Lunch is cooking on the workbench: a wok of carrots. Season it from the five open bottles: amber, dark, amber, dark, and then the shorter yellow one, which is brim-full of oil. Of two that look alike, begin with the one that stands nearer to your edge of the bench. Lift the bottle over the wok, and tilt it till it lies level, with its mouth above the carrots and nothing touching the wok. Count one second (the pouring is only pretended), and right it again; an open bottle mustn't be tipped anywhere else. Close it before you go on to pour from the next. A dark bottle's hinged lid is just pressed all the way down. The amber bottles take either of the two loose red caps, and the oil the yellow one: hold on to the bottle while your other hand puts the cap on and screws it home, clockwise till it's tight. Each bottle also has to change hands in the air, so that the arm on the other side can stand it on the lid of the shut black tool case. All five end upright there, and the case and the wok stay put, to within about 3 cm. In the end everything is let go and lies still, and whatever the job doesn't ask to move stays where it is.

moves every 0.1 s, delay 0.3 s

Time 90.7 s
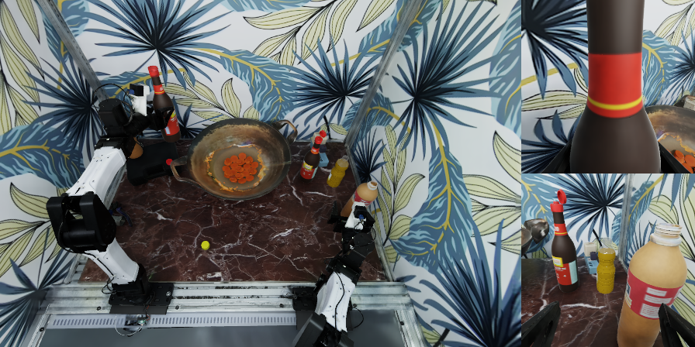C554 R586678349519504598598496481092 L421633422547509588588495453067

R511508497498506504500 L485484512509493500490
R511508497498506505500 L484485512509493500490
R509508496498505504500 L485484511508494500490
R507507496498504504500 L487483509508494500490
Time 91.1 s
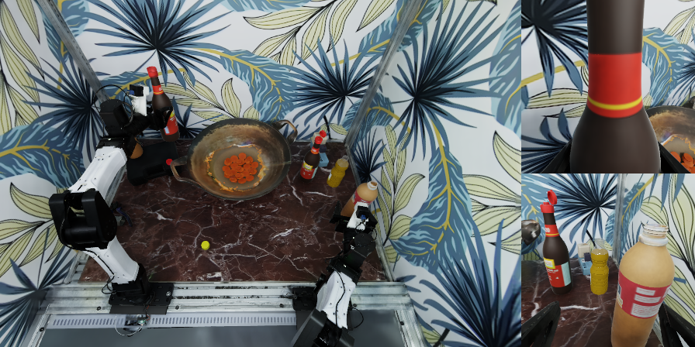C554 R589678349523503597597496477092 L419635424544509589590496456067

R505508497497503504500 L488481508508495500490
R504509497497502504500 L490480507509495500490
R504509497497502504500 L490480506509496500490
R504509498497502505500 L490480506509496500490
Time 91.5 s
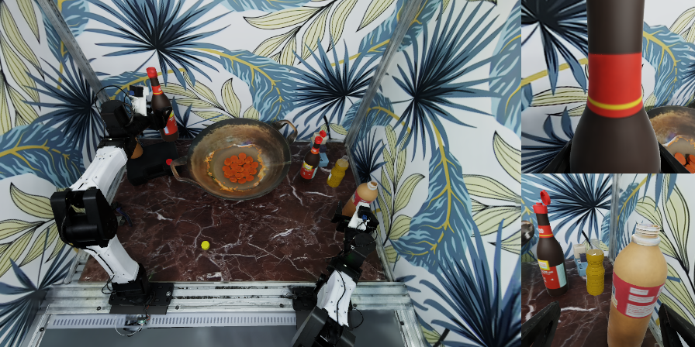C554 R590678348526502597597496474092 L418636426543509590590496457067

R502508498497501504500 L491482505508496500490
R501508499497501504500 L493484503506497500490
R501506499498501503500 L497489502504498500490
R501504500 L500494501
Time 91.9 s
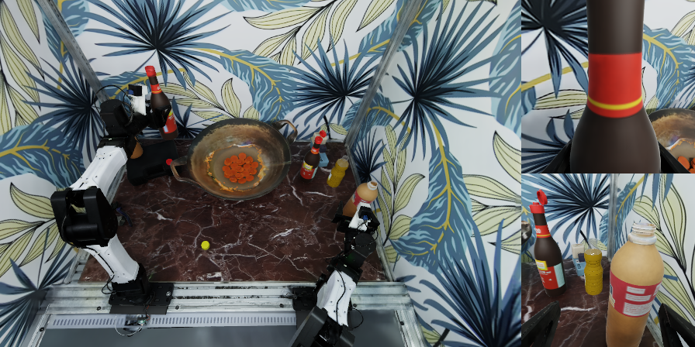C554 R591678348527503596596497473092 L417635427541507591591497459067

L501498500
hold
hold
hold
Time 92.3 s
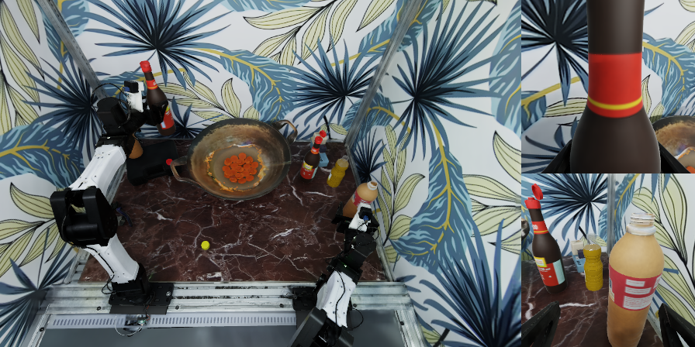C554 R591680348528506596596500472092 L415631427539503592592499461067

R509495499502504498500 L492509509501496500490
R518491498504509497500 L482517518502491500490
R525486497506514496500 L474523525502488500490
R523484505508512494500 L469530527501486500490
R519482512510509493500 L467532526500485499490
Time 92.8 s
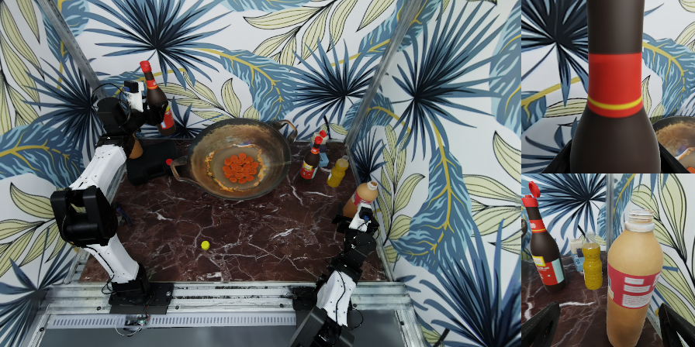C554 R593681348529507595596500471092 L415632428538502592592499462067

R516482519511506493500 L468529523501486500490
R513483524511503493500 L471526522502487500490
R514480527512501493500 L474524521503488500490
R514477528512500492500 L476520520504489500490
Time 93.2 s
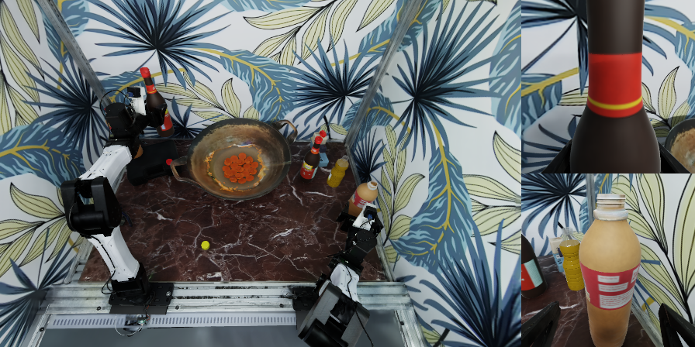C554 R599685349540510591592501460092 L407643437527504596596498473067

R511479527511500493500 L482521515505492501490
R508483525509499494500 L486521511506494501490
R504483517508499495500 L490520505507497501490
R502482510508499495500 L494523501507498501490
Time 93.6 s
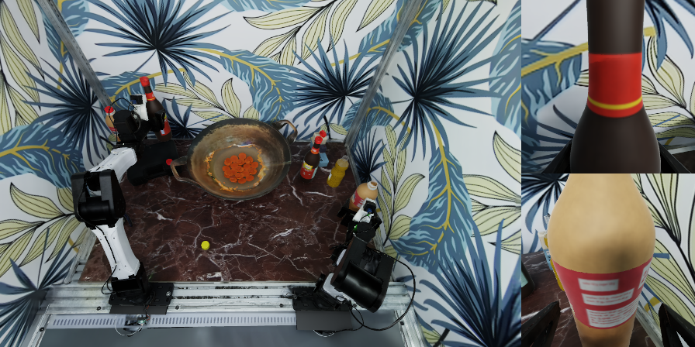C554 R604691357542512590591501458092 L400657444516508598599497484067

R499481505507499495500 L496528497505499501490
R499484504506499496500 L497533496
R498487504505499497460 L497532496
R498488504504499497460 L497528496
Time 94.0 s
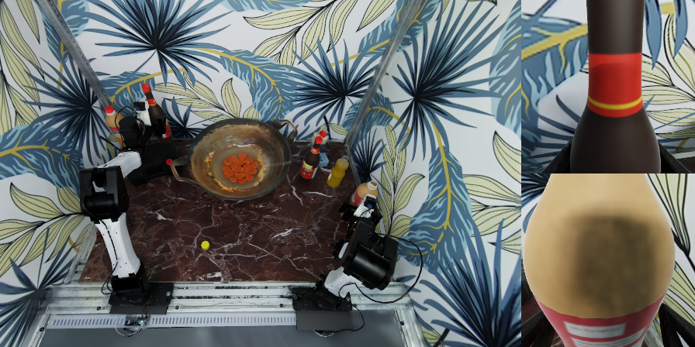C554 R606690361542509590591501458092 L398665447513504599599498487067

R499490504504499498460 L498523496501499500490
R500491503503499498460 L498520495
R498482504500500500460 L498520495
R495473504496500502460 L498520495
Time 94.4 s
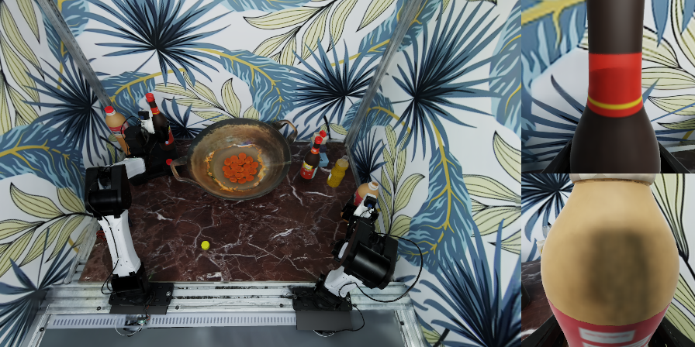C554 R606689362542506591591501458066 L398675447513504599599498487067

R488463507497499502490 L498520495496500500490
R485466508496499502490 L498520495496500499490
R482482510493499504490 L498520495496500499490
R490504506490501505490 L498520495496499499490
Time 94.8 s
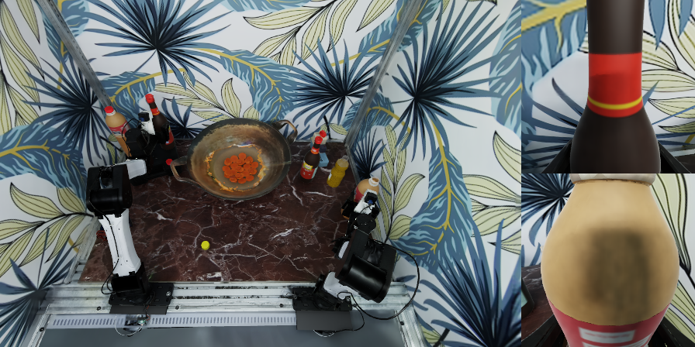C554 R604681363540503591591500460066 L398675447513500599599499487067

R488500506492500504490 L498519496495499500518
R485491509494500502490 L498519497494499499518
R476477513497498501490 L498518498494500499516
R483476509 L499530499488500499500
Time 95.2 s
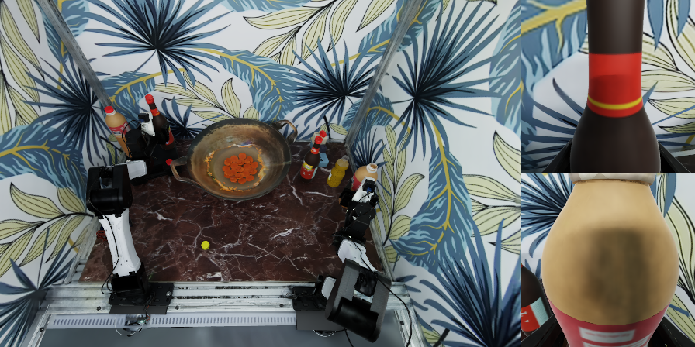C554 R598671367537503593593500463066 L398675446513498599599500487067

R485476508500499499490 L500538500484500498500
R484479508498499500490 L502539501484500498500
R476475513498497500490 L502538501484500498500
R482476508 L502534501486500498500
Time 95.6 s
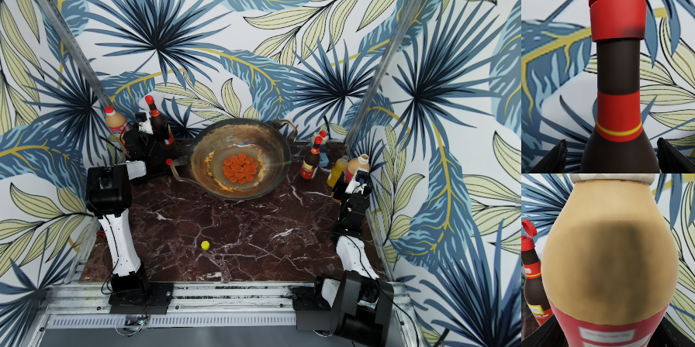C554 R590665372532505594595500467066 L397669446512489599599502488083

R484475507500499499490 L502529501488500499500
R483476507499500499490 L502523501490500499500
R476470511500498499490 L502518501492500499500
R483475508 L501513501494500499500
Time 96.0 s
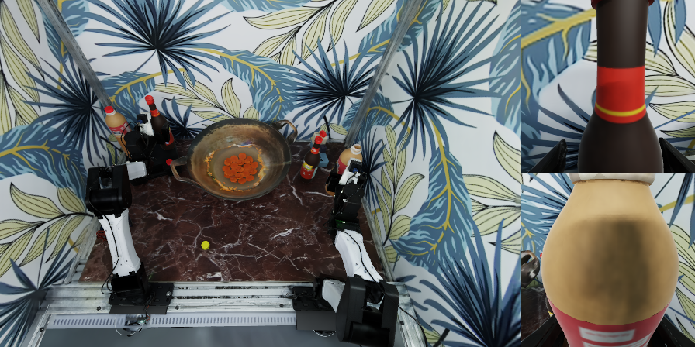C554 R582658376528506596596500472066 L397674446512495599599500488083

R485478508499499499490 L500504490497501500500
R483481510497499499490 L499495479
R475475513497497499490 L499487471
R482479509 L497477478503501501500
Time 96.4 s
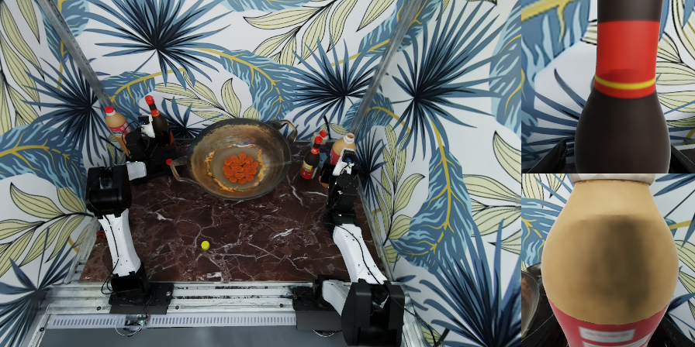C554 R575650380524503597597500476066 L397679445512502599599498488083

R483480508499499499490 L496478478501501501500
R481482510498499499490 L496487474497502500500
R473478514498497499490 L498499468492503500500
R481481509 L499500476494503500500
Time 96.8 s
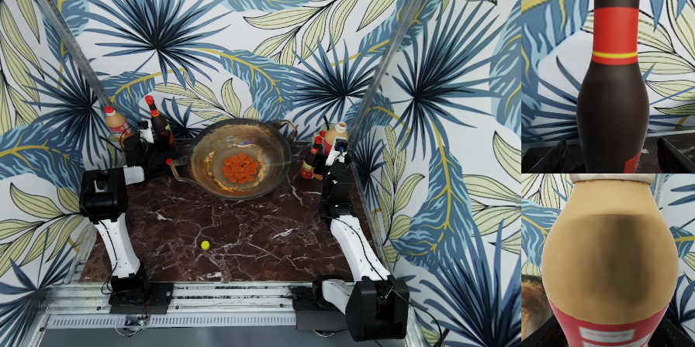C554 R567642384519503598598500481066 L397679438511506599599497489083

R482482509500498499490 L501501482492504501489
R479483510499498499490 L504505485489505502489
R470480515499497498490 L506510482486506503493
R477484510 L504508486489505503500
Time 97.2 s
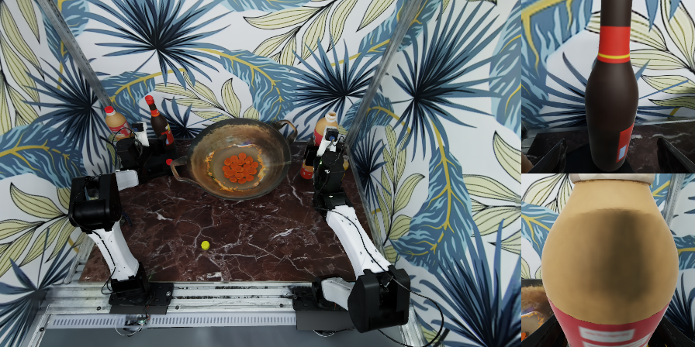C554 R558636388514504599599500486066 L396678429512513598599495488081

R479486510500498499490 L504510487488505503491
R477489511499498499490 L505514488486506503491
R469486516500497499490 L506515487484506504495
R476489511 L505506491489506503500
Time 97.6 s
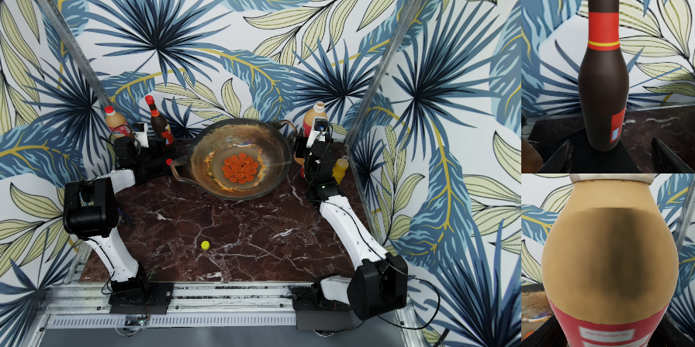C554 R548631393509503600600500491066 L398679425515524596599495486070

R476492511500498499490 L505500493491506503491
R475493512500498499490 L507498493490506504491
R467491516501496499490 L508500492488507504495
R475493511500497499490 L507497494492506503500
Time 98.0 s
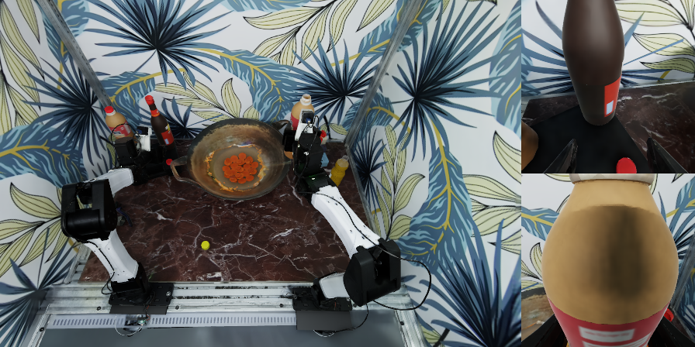C554 R538629398505503600600500495066 L400686421518540590598495483062

R476496511501498499490 L508499493491506504494
R474495512501498499490 L510502492489507504494
R466496516502497499490 L510502492488507505500
R474496512502497499490 L509499495491506504500
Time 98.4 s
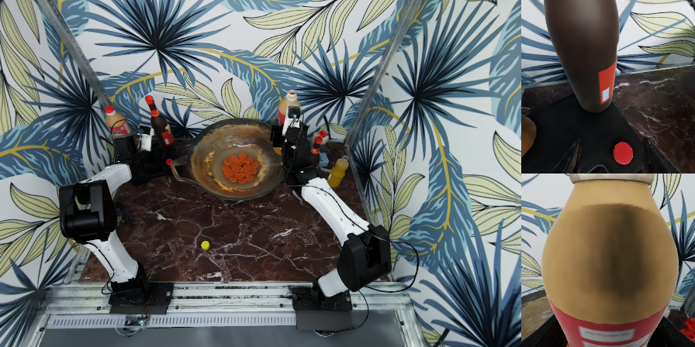C554 R528629403500504600600500500066 L400689418519551584598495481054

R475497512502497499490 L509504494489506504500
R475496513503497500490 L509508493487506504500
R467494516504496500490 L509510493486506505500
R474494511503497500490 L508513495488505504500
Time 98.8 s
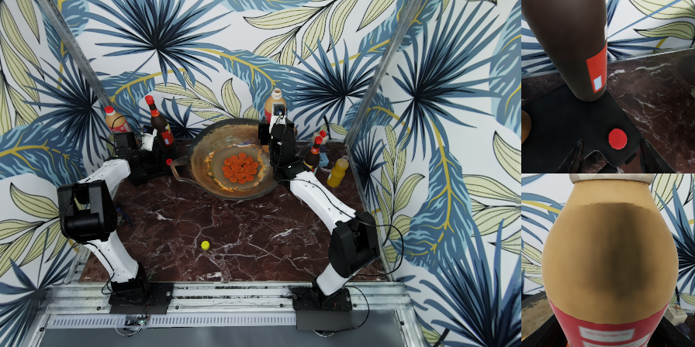C554 R517632407495506600600499505066 L402690415521561576597496477050

R474498512503497500490 L507521495486505505500
R476497512503498500490 L506524495485505505500
R475496513503497500490 L505522497485505505500
R476498511503497500490 L505518497487505504500
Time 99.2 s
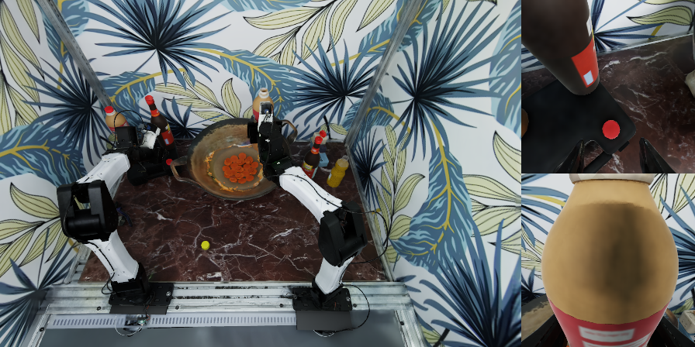C554 R507635412491506599600499509066 L404689413521569569596497473050

R484495507503498500490 L504516498489504503500
R493491504503499500490 L504520499486505504500
R498487501504500501490 L503523500483506506500
R501485500504500501490 L503522501484506505500
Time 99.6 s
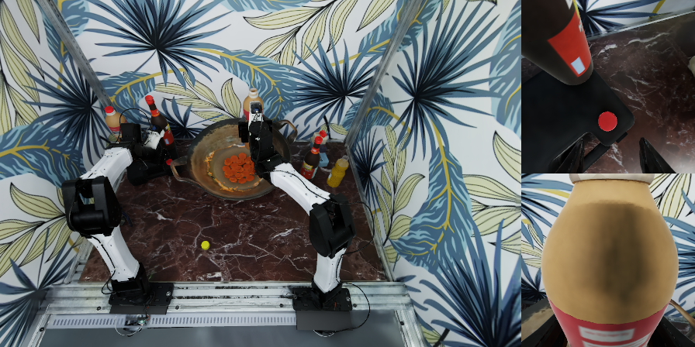C554 R499638416488507599599499512066 L405692412520578560595498470050

R501486500504500501490 L502522499486506505500
R501487500503500500490 L501520498487505504500
R501487500503500500490 L500517502489504504500
R501488500 L500517504490504503500
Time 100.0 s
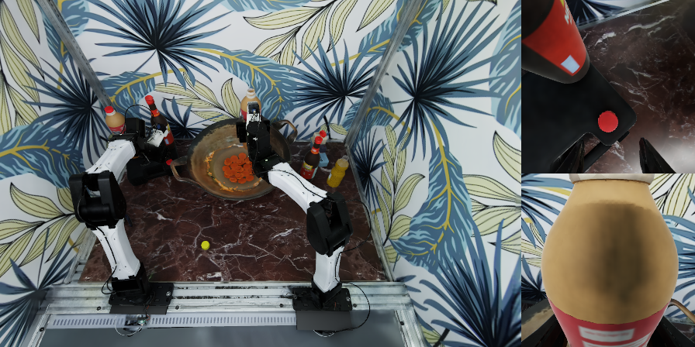C554 R498639416487506599599499513066 L405695414519585550594498467050

R501492499 L500518504491504503500
R501497499 L500518503491504503500
L501515501493504502500
L502513499494503501500
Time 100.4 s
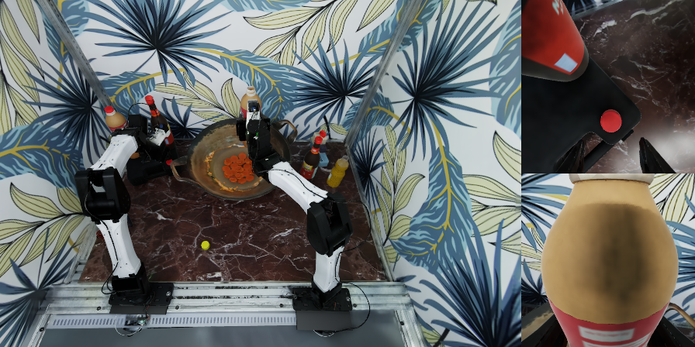C554 R498636416487504599599499513066 L404697415517589542594499465050

L504512498496503500500
L504511500497502500500
L503511501497502500500
L503510501
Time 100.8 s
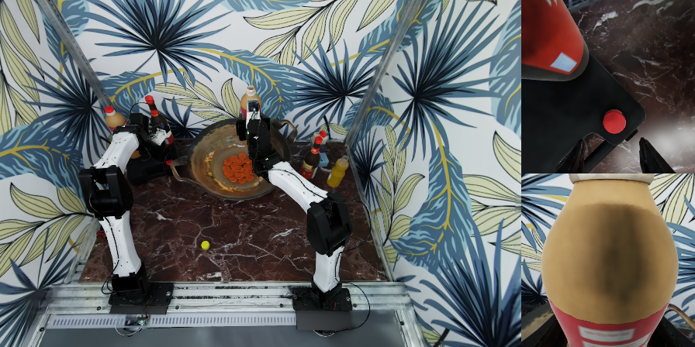C554 R498636416487504599599498513066 L404698415515591538593500463050

L502506501
L501502500
hold
L500498501
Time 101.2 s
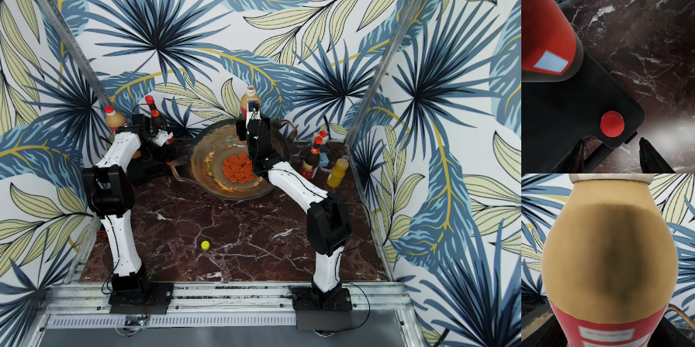C554 R498636416487504599599498513066 L404701415516592535592499462050

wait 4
R504501500502499492490 L502506503501504499500
R507503501503498484490 L503513505501508499500
R511506502504498477490 L503519506502509499500
R513505502504498474490 L503522507502509499500
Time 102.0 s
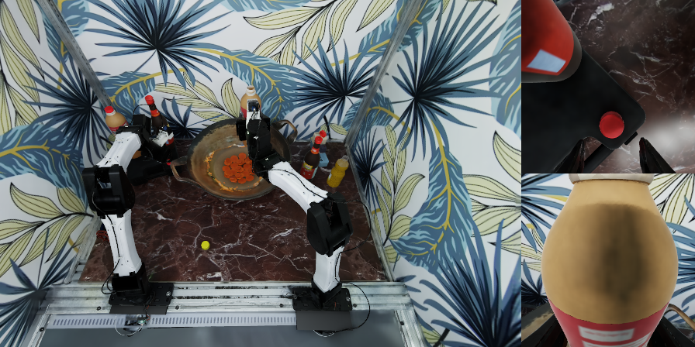C554 R498636416487504599599498513066 L405701415516592535592499461050

R514504502505499472490 L502519505501506499500
R513502501505499471490 L503518502500504499500
R512503500506499471490 L502517499
R512505500506498471490 L502516498
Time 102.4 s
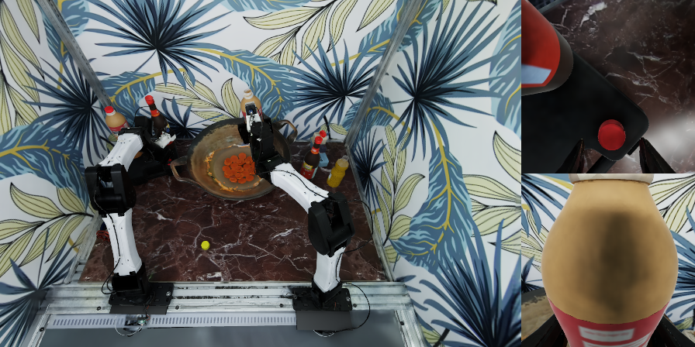C554 R500639417487504599597478514066 L405705417518592535589500454050

R513507501506499470490 L501514498
R513508501505499470490 L501511498
R512509501505499470490 L501509498
R511509500506498471490 L502509498
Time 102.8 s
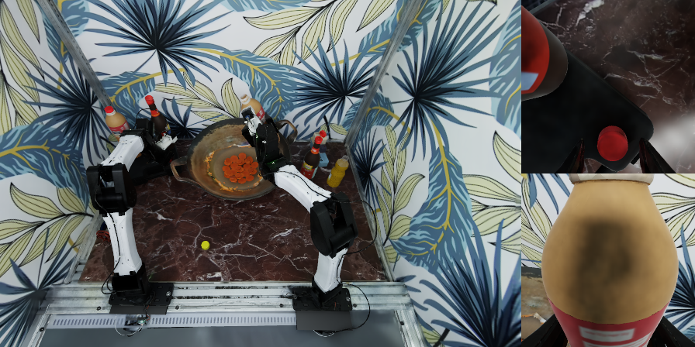C554 R504641417487504599587452513066 L405708417518592535588501452050

R510510500506498471490 L502508498
R510511500506499471490 L501508498
R509512501506499470490 L501507498499500498460
R508513501506499470490 L501504499499500498460
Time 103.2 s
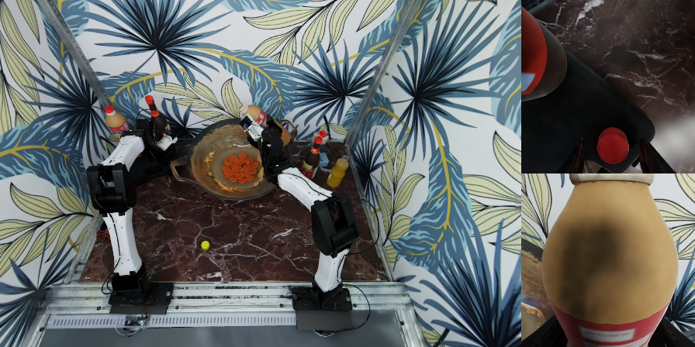C554 R508646418487504599569429512066 L405708417518592535588501452050

R507515501506499470490 L501503500499500499469
R506518501506499470490 L501502499499500499474
R505522502505499470490 L500501499500500500474
R504525503504499470490 L500501499500500500474
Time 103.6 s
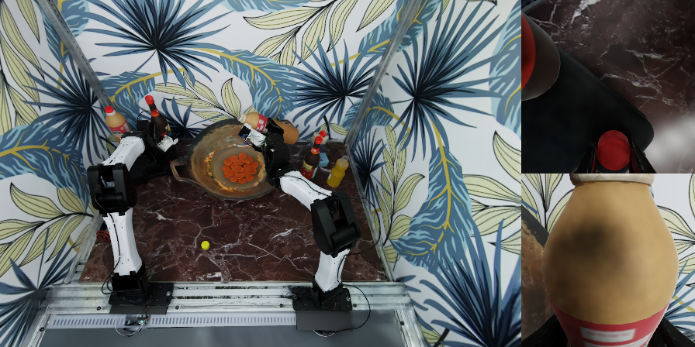C554 R511651418488503599546412509066 L406710417520592534588499452028

R502526504503499471490 L499493496499500500490
R501529504501499473490 L498486493
R499530505500499476490 L498481491497500500490
R499528505498500483490 L497476492
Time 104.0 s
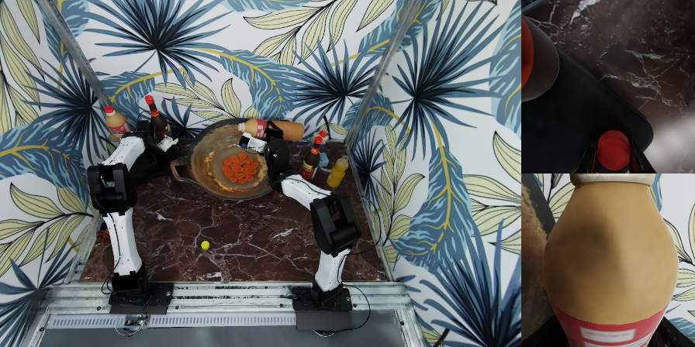C554 R513654417488501599521402503066 L406710417520592534588499452028

R499525505498500489490 L497474494500500500490
R500522505498500494490 L496475497
R500521505497500496490 L495478497
R500522505497500497490 L495475498
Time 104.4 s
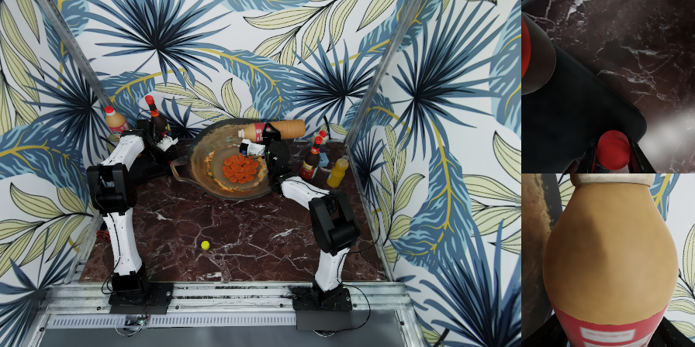C554 R514656417487500599501400500066 L407708415521593532587497451028

R500522505496500497490 L494471500504499501490
R500520504496500498490 L493470501504499501490
R500513502497500499490 L493473500504499501490
R500505501 L494474501504499501490
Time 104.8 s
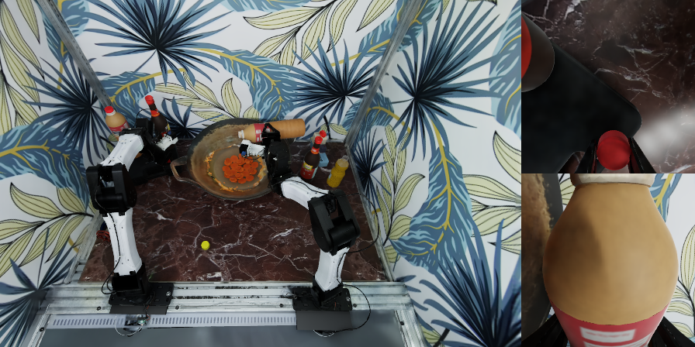C554 R513657417487500599499400500066 L407706414521593530587496451028

L494477501504499501490
L494477501504499501490
L494477502505499501490
L494477502505499501490
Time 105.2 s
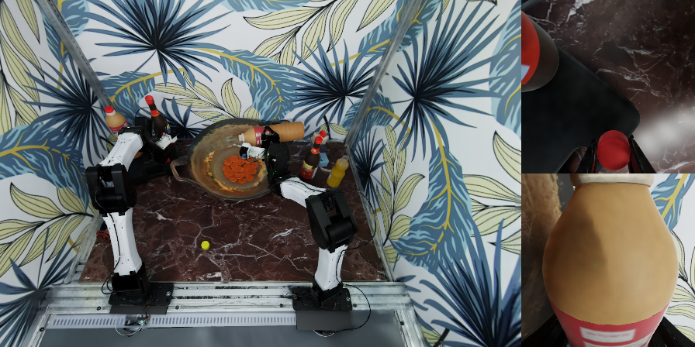C554 R514662418488503599497400502066 L407705414521593530587496451028

L495479501505500501490
L496480502504500501490
L499484501503500501490
L500493501
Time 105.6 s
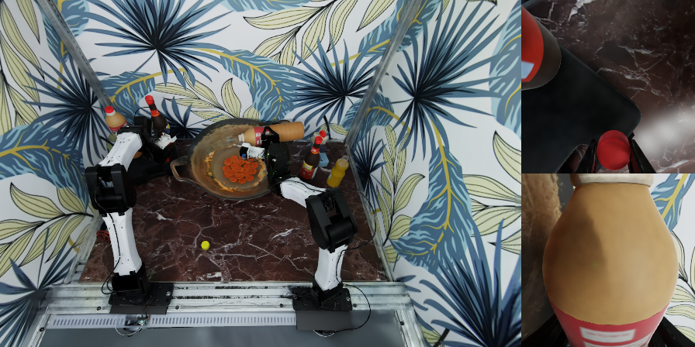C554 R514662418487503599497400502066 L406704414521593530587496452028

L500502498
L500506498
L500506498
L500506499
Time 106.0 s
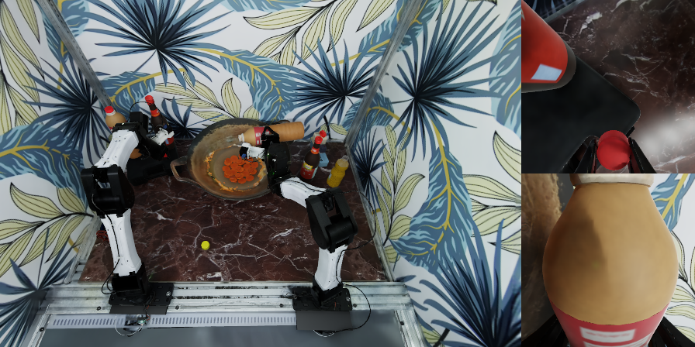C554 R513662418487503599497400502066 L405698415520592535587499451028

L500506499
L500506499
L500505499
L500505499
L500505499
L500505499
L500505499
L500504500
L500503500
L500502501
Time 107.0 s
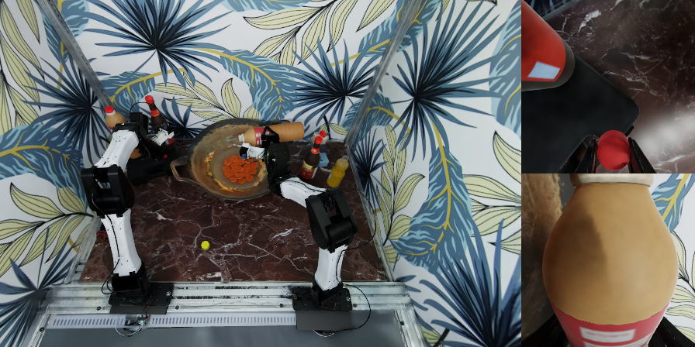C554 R514662418487503599497400503066 L405698415520592534587498451028

hold
hold
hold
hold
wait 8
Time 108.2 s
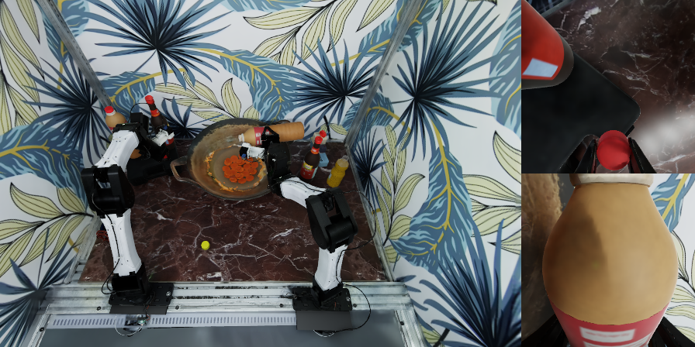C554 R513662418487503599497400503066 L405699414520592533588498452028

hold
R500495500498500508490
R500491500497500516490
R499485499496500523490
R498479498496500526490
R497475497496500528490
